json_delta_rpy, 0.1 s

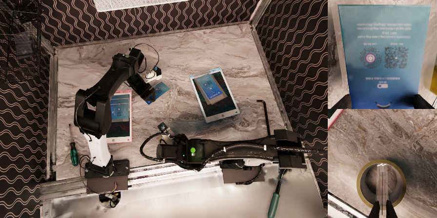R 86 10 103, 37 26 -89, 58 -81 1, 10. L 317 97 80, -24 -38 -89, -73 -53 43, 75. Camera -25 36 918, 31 -1 -95, -7 -100 -2

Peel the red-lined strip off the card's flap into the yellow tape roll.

{"right": {"position": {"x": 0.3, "y": -0.1, "z": -0.5}, "grip": 0.04}, "left": {"grip": 0.67}}
